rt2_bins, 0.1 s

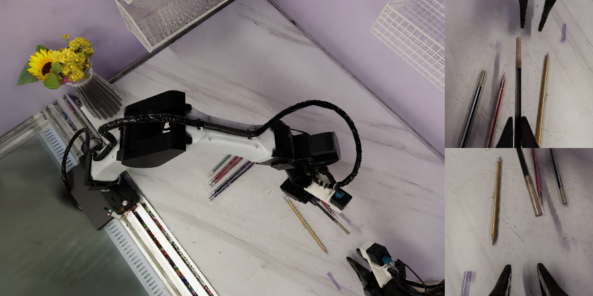R 358 -251 38, 6 71 -71, 100 -10 -1, 28. L 370 -83 69, 5 -68 -73, -100 -8 0, 5. Camera 139 -3 779, 19 23 -96, 77 -64 0

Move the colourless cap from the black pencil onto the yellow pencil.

0 128 128 128 128 128 128 177 128 127 122 128 129 125 255
